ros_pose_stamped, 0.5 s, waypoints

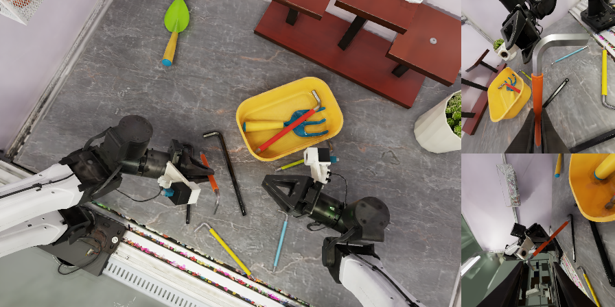R 252 -51 151, 3 100 -4, -8 -4 -100, 44. L 219 76 118, 26 -87 -42, -87 -2 -49, 11. Camera 161 -3 752, 19 8 -98, 42 -91 1
right_pose: {position: {x: 0.2525, y: -0.0512, z: 0.1513}, orientation: {x: -0.719, y: 0.039, z: 0.018, w: 0.694}}
right_gripper: {position: 0.0437}
left_pose: {position: {x: 0.2190, y: 0.0761, z: 0.1179}, orientation: {x: 0.508, y: -0.674, z: 0.505, w: 0.184}}
left_gripper: {position: 0.0108}

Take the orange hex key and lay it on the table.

right_pose: {position: {x: 0.2477, y: -0.0529, z: 0.1634}, orientation: {x: -0.712, y: 0.005, z: 0.006, w: 0.702}}
right_gripper: {position: 0.0447}
left_pose: {position: {x: 0.2134, y: 0.0131, z: 0.1685}, orientation: {x: 0.071, y: -0.727, z: 0.683, w: 0.035}}
left_gripper: {position: 0.0000}
